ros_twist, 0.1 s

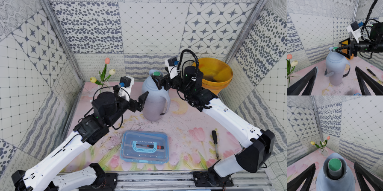R 407 -25 400, 76 63 -14, 64 -77 0, 86. L 277 90 423, 83 -55 -8, -55 -84 -1, 86. Camera -133 69 885, 63 -1 -77, -1 -100 0

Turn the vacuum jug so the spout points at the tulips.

right_twist: {linear: {x: 0.036, y: 0.031, z: -0.046}, angular: {x: 0.00, y: 0.08, z: -0.02}}
right_gripper: {position: 0.087}
left_twist: {linear: {x: 0.000, y: 0.000, z: 0.000}, angular: {x: 0.00, y: 0.00, z: 0.00}}
left_gripper: {position: 0.087}
